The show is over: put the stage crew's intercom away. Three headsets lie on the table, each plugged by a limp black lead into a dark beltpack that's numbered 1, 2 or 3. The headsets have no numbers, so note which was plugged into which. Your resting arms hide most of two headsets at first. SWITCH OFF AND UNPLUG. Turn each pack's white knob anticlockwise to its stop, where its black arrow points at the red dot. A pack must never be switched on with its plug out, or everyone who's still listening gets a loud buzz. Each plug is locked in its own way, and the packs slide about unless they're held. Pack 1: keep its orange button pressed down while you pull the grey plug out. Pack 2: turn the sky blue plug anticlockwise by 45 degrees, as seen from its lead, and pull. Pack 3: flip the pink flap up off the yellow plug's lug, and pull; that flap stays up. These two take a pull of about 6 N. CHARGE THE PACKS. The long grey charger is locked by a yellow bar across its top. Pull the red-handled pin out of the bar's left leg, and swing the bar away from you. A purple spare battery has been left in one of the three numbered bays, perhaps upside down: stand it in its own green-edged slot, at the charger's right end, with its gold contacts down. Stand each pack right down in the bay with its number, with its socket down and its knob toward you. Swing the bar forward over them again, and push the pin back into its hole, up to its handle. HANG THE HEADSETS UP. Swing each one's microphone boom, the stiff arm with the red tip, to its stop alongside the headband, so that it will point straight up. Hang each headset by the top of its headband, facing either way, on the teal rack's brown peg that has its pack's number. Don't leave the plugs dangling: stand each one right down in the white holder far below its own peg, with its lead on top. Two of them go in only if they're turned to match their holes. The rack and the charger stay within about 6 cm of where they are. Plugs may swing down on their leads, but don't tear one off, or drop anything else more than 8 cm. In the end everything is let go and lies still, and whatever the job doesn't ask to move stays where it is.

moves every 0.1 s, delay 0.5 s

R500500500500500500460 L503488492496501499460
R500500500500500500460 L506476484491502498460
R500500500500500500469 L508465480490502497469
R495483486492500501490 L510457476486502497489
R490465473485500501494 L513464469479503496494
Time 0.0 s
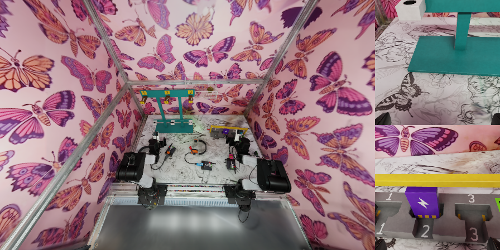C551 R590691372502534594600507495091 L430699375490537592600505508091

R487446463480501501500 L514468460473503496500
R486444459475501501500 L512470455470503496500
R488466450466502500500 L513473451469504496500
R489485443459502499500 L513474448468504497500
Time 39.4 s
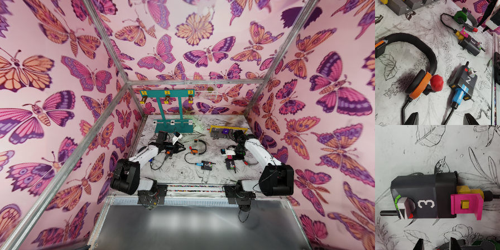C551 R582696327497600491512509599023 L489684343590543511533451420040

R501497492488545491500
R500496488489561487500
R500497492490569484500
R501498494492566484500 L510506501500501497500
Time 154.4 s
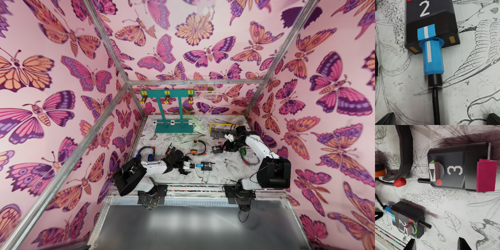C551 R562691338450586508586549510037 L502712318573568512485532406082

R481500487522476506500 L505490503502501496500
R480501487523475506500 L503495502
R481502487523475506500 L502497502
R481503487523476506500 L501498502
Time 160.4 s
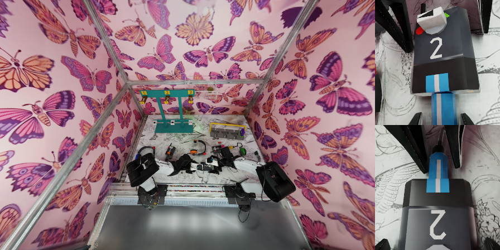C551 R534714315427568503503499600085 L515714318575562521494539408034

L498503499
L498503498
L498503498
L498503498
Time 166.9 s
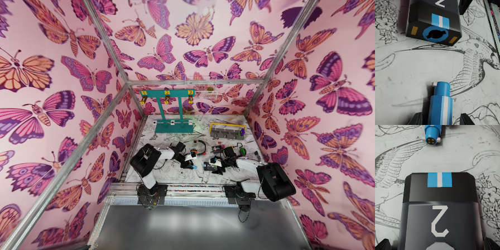C551 R541716314428570502505502600083 L505714317574561470494462408034

R509487500 L493496506
R519476499 L485490508
R527467497499499500500 L478483511
R520475490497497500500 L482482507
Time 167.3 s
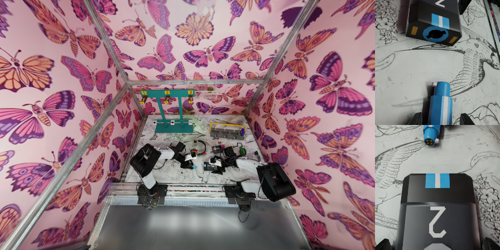C551 R540716315428569503505500600083 L505714317574561470494462408034

R513466483495495500500 L483470504501499499500
R508453479494495500500 L484457505502499498500
R497441492500491500500 L483444508504495499500
R488439501505488500500 L484439507504493500500
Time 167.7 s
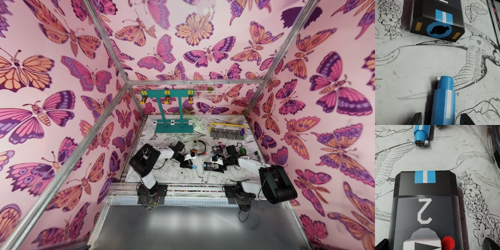C551 R545709319428569509509496600083 L500714319572564472497462407035

R480457506506484500500 L484450502501491502500
R478472509507483500500 L482461500499489503500
R484488506505487499500 L488473500498491502500
R482491511508487500500 L488477501499490502500
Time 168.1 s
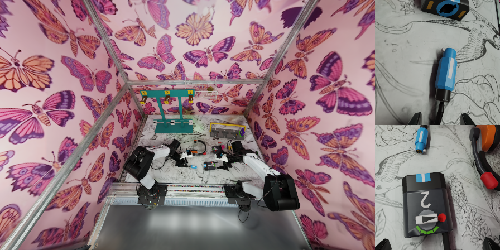C551 R549694320428569510506492599083 L492707321568569476504464407035

R477489516512486500500 L487476504501488502500
R481491515511488500500 L492476506502490500500
R477493518513488501500 L491477507502489500500
R474495520515486501500 L489479508502488501500
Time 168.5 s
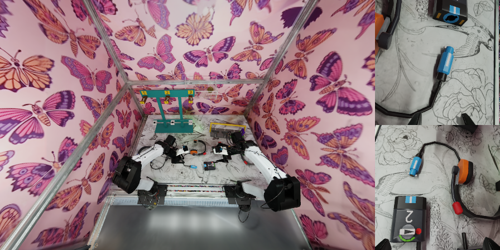C551 R543681326427568507491481598083 L485697322564575485516467407035

R477497517513488500500 L492480508503490499500
R474498520515488501500 L491479508504489499500
R471499520517487501500 L490480508504488500500
R475500517514489501500 L493481508504490499500
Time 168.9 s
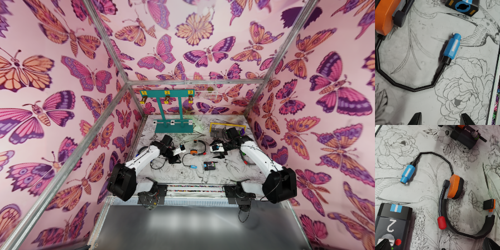C551 R537678331426567505479471593083 L480695322559580491528469409035

R471501518516489501500 L492482508504490499500
R468501519517488502500 L490483508504488500500
R471501516515490502500 L493483508504490499500
R468503517516490502500 L492484508505489499500
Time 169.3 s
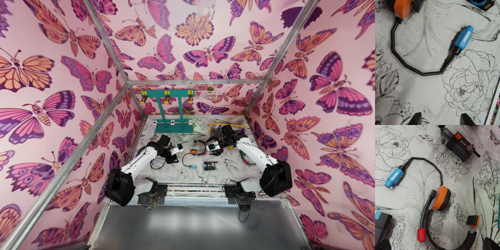C551 R528677336424565503468458585083 L474694323554584499541473413035

R465504516517489503500 L490485509505488499500
R468503514516490502500 L492486509505489498500
R464505514517489503500 L492487508505489499500
R462506513518489504500 L491490506504489499500
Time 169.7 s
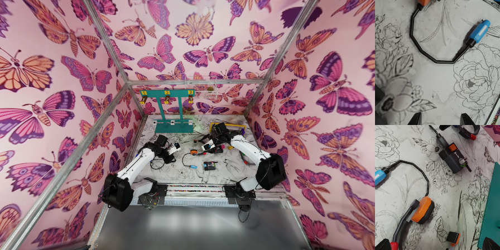C551 R518677342422562502459445573083 L468692324547588507553478418035

R465505512516490504500 L492491506504490499500
R463507509517490504500 L491492506504489499500
R461507509518490505500 L490494506504488499500
R462507508517491505500 L491495505504489499500
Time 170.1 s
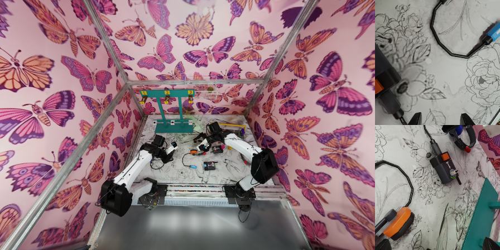C551 R509678344420560501453436561083 L463691326541590514562483423035

R460510506517491505500 L491497506504489499500
R459513505517491506500 L491498507505488499500
R460512504517491506500 L491499507505489499500
R459515502517491506500 L491502509507489498500
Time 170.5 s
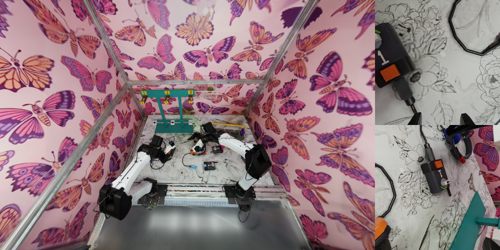C551 R496681346417555499450425543083 L457691327533592521572489431035

R459516501518491507500 L492505512508489498500
R460516500517492507500 L493507513508489498500
R470512502514494506500 L498502514508492497500
R474510503512496505500 L500501516509493496500
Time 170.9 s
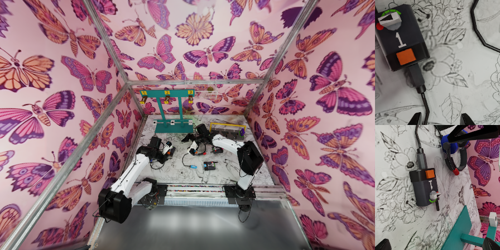C551 R486685346415552496449419530083 L452693326526594523579493439035

R477507504512497505500 L502501516509495496500
R477508502511497505500 L502502514509495495500
R479510500509497504500 L503501514508496495500
R483510500508498503500 L504498515509496495500
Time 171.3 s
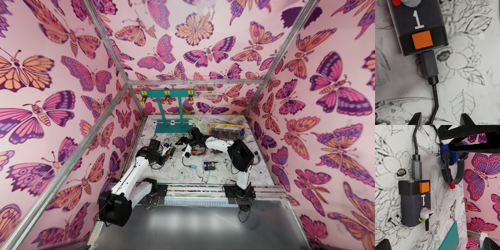C551 R475691344413548493451414514083 L447698326519595526585498447035

R485508502507498503500 L505497515509497495500
R487506502507499502500 L506496514508498494500
R487507502506499502500 L506496514508498494500
R487508501506499501500 L506496514508498494500
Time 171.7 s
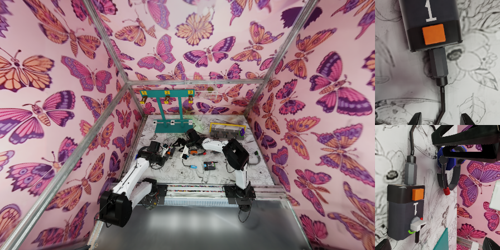C551 R469693344411545493455411505083 L445702326515595528587500452035

R487509500505499501500 L506496513508498494500
R490508501504500501500 L507494513507499494500
R493507502504500501500 L508492513507499494500
R495505503503501500500 L509490513507500494500
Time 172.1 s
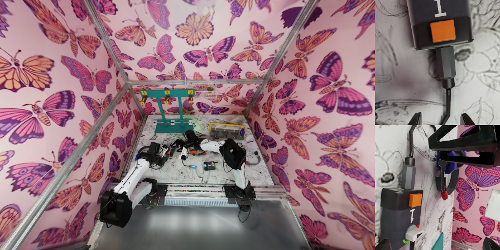C551 R466694344410543492457410500083 L444704327514594530589502454035

R496505503 L509491512507500494500
R496506502 L509491512507500494500
R496506502 L509491512507500494500
R497506502 L508492510506500495500
